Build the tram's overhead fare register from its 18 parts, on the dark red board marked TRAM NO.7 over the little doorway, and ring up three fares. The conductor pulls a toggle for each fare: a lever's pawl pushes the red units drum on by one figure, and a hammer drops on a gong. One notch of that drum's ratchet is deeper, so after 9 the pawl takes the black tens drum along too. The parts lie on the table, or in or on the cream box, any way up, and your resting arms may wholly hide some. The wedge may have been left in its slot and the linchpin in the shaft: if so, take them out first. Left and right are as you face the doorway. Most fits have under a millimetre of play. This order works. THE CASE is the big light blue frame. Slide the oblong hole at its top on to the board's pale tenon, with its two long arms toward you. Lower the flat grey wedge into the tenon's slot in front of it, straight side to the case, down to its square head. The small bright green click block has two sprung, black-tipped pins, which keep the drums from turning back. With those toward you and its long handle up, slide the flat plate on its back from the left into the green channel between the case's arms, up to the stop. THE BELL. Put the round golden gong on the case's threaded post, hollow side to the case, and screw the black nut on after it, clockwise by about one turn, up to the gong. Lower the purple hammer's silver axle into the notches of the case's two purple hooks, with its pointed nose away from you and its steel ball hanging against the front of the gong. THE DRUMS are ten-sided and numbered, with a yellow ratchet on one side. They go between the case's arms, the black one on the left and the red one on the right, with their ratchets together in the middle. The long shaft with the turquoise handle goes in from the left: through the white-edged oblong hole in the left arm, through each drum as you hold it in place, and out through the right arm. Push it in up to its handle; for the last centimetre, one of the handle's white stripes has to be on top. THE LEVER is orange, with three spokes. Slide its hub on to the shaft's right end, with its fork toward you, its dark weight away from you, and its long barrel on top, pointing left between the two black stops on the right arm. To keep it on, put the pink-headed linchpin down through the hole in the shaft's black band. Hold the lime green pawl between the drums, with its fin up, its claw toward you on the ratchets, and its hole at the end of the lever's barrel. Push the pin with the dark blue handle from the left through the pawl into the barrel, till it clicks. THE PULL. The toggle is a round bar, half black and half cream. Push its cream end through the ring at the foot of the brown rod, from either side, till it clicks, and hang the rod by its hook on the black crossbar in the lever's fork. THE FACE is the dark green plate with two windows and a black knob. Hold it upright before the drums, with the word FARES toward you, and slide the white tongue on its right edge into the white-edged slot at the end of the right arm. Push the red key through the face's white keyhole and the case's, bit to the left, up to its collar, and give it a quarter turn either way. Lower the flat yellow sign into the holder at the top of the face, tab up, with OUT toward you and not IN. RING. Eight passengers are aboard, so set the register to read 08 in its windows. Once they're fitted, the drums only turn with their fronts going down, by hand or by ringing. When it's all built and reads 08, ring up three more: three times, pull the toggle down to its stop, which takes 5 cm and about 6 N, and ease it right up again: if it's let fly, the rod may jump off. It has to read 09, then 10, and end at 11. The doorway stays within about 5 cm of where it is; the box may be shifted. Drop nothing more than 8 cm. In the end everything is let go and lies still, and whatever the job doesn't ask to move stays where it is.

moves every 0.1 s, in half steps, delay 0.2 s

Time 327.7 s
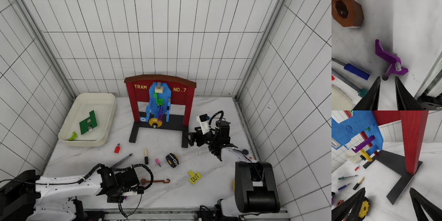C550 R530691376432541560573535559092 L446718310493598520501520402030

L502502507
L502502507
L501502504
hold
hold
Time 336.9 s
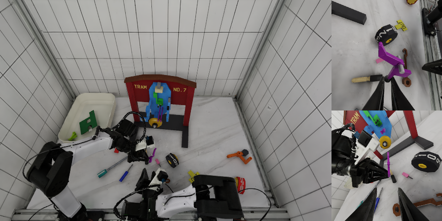C550 R480695326491524597581559493042 L477702343566575490513476404013

R514498518510504486500
R512496510510504488500
R509496505510502488500
R512496503508504488500
R513498504508504488500
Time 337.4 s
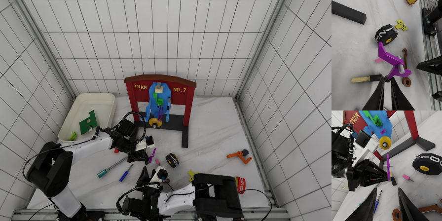C550 R480696329491523597581558494042 L477702343566575490513476404013

R515498504508504488500
R513498504507504490500
R512500503507502491500
R510502503504502493500
R506504502
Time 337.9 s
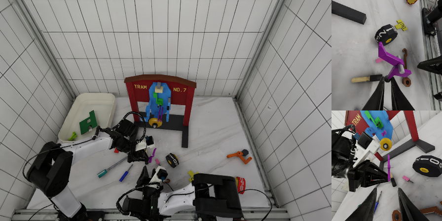C550 R481695329492521598582557495042 L477702343566575490513476404013

hold
hold
hold
hold
hold
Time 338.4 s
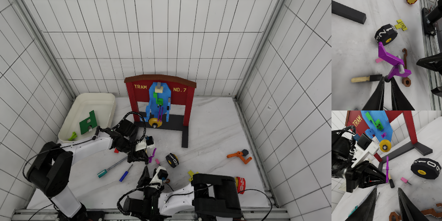C550 R482695329494519598584554495042 L477702343566575490513476404013

R498502508
R498504516496500499500
R496506522
R496510522
R492512521495496503500
R488514520495494503500
R486510513495494505500
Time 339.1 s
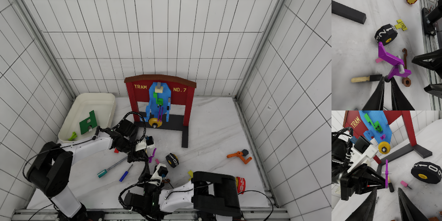C550 R483695333497519598585553493042 L477702343565575490513476404013

R485510510495492505500
R485508510495492505500
R487510515495492505500
R487510511496494505500
R487510509496492505500
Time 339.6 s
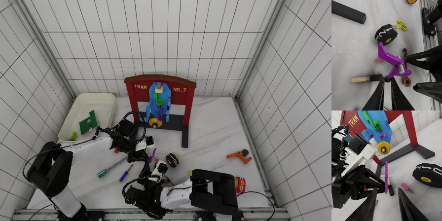C550 R483696336497519598585553493042 L477702343565575490513476404013

R485508508496492505500
R488506507496494505500
R486504504496494505500
R485506500495492505500
R486504498495492505500
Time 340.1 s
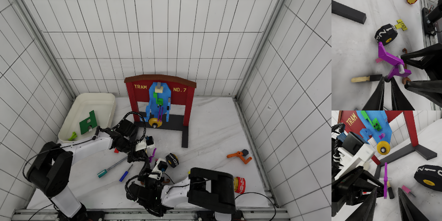C550 R483697339497519598585552493042 L477702343565575490513476404013

R488504499496494505500
R488504499496494507500
R490502497496494505500
R494504498
hold
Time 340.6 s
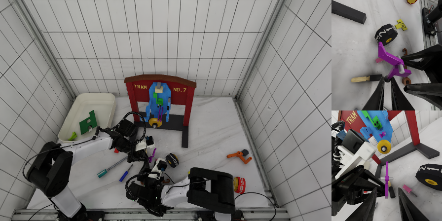C550 R482697339496519598585553493042 L477702343565575490513476404013

hold
hold
hold
R502498501500502500460
R502498501500502500460
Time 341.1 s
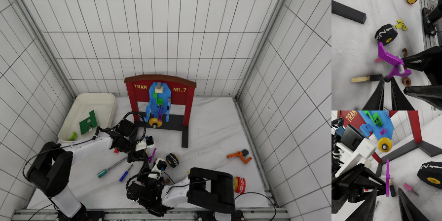C550 R481698339493521598584554494042 L477702343565575490513476404013

R502498501500502500481
R502498501500502500495
R502498501500502500495
R502498501501502498495
hold
